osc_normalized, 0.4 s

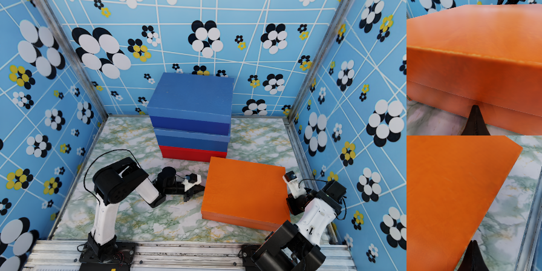R 198 -410 96, 55 11 -82, 37 -92 13, 0. L 250 -55 45, 11 -96 -27, -99 -11 -1, 0. Camera -120 -68 873, 64 2 -77, 2 -100 -1

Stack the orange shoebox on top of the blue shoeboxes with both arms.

[0.066, 0.241, -0.010, 0.259, -0.231, 0.271, 1.00, -0.011, 0.324, -0.047, 0.039, 0.033, 0.016, 0.99]
